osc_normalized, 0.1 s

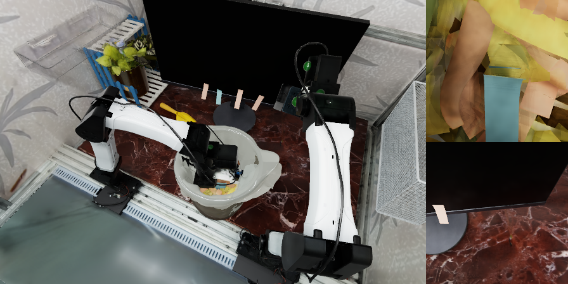R 338 -220 348, 73 12 -67, 8 -99 -8, 94. L 112 -42 98, 3 -11 -99, -95 -30 0, 17. Camera -172 -191 811, 51 25 -82, 43 -90 0

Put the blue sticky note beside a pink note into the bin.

[0.000, 0.000, 0.000, 0.000, 0.000, 0.000, -1.00, 0.000, -0.003, 0.038, -0.007, -0.001, 0.005, 0.10]
